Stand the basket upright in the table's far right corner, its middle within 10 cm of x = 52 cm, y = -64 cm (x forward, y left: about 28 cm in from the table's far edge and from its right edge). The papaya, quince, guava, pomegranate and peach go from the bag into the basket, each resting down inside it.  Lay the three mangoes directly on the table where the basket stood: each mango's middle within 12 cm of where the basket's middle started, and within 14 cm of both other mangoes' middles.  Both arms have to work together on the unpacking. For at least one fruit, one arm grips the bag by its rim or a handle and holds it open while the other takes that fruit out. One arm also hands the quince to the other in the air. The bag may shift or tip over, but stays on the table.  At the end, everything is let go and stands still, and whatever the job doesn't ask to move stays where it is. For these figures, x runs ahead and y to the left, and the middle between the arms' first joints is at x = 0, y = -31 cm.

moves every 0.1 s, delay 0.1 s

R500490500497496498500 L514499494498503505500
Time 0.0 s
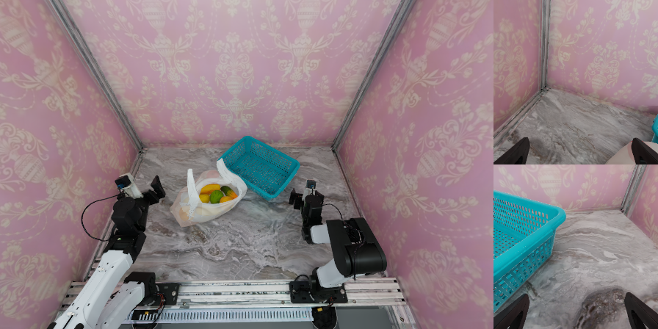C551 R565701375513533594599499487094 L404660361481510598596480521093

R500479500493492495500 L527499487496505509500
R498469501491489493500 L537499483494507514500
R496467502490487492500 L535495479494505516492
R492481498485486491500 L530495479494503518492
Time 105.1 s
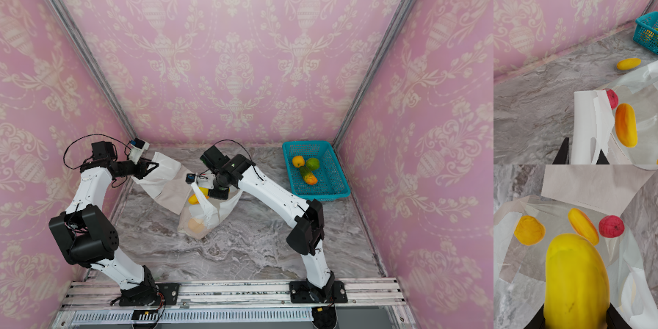C551 R470666353462588528510474596041 L405668387556555562578488439017

R546468490500511503500
R547480493500511502500
R548487495500510502500
R547490499501510503500
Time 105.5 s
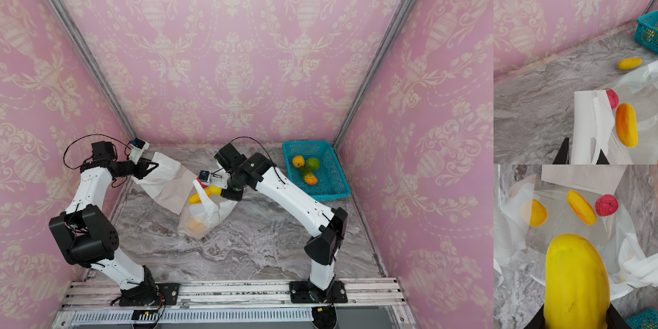C551 R485662349467590529518476595041 L405668387556555562579489439017

R545491502502509504500
R543492505503509505500
R537494516504508506500
R531497525505507506500
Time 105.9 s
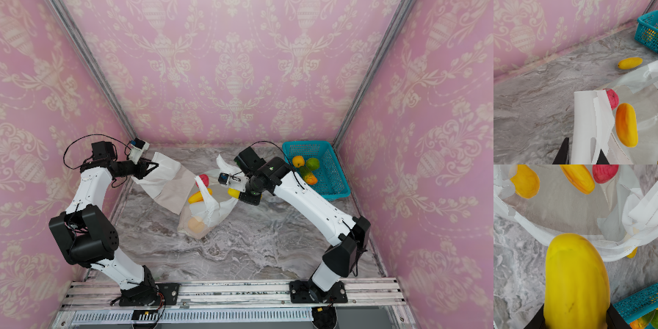C551 R501666348474592530527478594041 L405668388556555562579489439017

R526499532505506506500
R520501536505505505500
R515501540505504506500
R511502543505504505500
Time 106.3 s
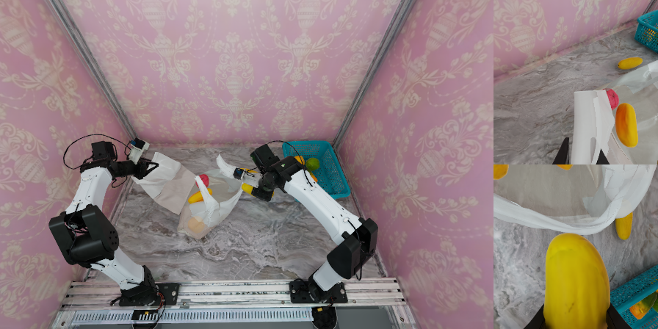C551 R512669356477592533536477590041 L405668388556555562579489439017

R510508545503504504500
R511509546503504504500
R511505546504503505500
R511500548506503505500
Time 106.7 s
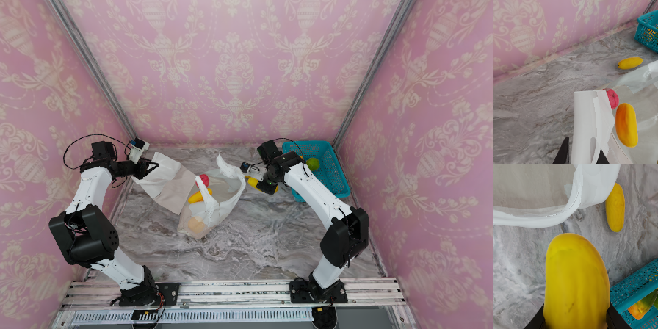C551 R518678367482594530542479589041 L405668388556555562579489439017

R510498550507504505500
R510500550506504505500
R509502551506504504500
R508504551505504504500
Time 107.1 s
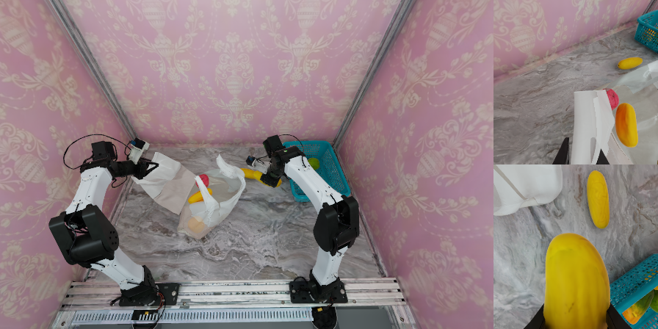C551 R523683379485594531547479586041 L405668388556555562579489439017

R506504551506504504500
R504505552506505503500
R503506552505505503500
R502506553505506503500
